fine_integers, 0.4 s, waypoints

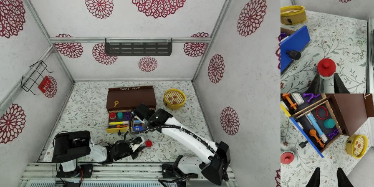R 230 -137 214, 55 -1 -84, 75 -43 50, 27. L 134 -96 62, 41 -83 -38, -90 -44 -1, 24. Camera -139 -87 894, 64 1 -77, 0 -100 -1
22993,-13653,21387,23166,14651,6825,2741,13449,-9614,6224,18728,-11770,12715,2397

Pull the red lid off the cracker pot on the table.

22980,-13668,21444,23169,14645,6855,2848,13726,-10600,7535,18405,-10630,13828,2462
